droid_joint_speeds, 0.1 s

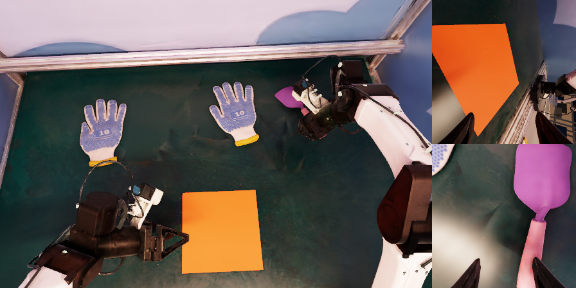R joints -1 132 107 -51 -12 -35, 501 -293 45, 24 20 -95, 56 -83 -3, 60. L joints -20 80 31 -4 49 -27, 221 78 95, 8 -85 -52, -26 -52 81, 72. Camera 158 -6 760, 39 -3 -92, -6 -100 0

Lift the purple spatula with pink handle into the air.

[-0.03, 0.18, 0.23, -0.08, 0.07, 0.08, 0.39, 0.04, 0.00, -0.04, 0.15, 0.12, -0.23, 0.27]
